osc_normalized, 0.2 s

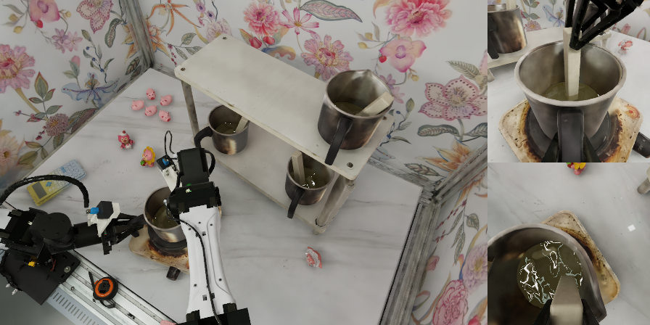R 273 8 170, 14 52 -84, 94 -34 -6, 23. L 179 88 126, 76 -58 -30, -61 -79 -1, 18. Camera 51 -301 880, 47 28 -84, 51 -86 0

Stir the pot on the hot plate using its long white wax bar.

[-0.049, -0.039, 0.000, -0.006, 0.012, -0.078, 1.00, -0.002, -0.003, 0.005, -0.018, -0.002, -0.007, 1.00]
